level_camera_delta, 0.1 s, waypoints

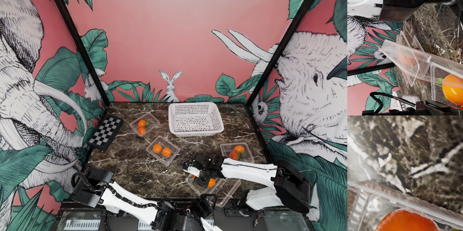R 149 843 255, -18 98 8, 43 1 90, 44. L 159 693 122, 79 36 49, -31 93 -18, 79. Camera 882, 1 77 64, 100 -1 0

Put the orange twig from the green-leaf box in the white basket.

R508460495502500504495 L499500501500500500501
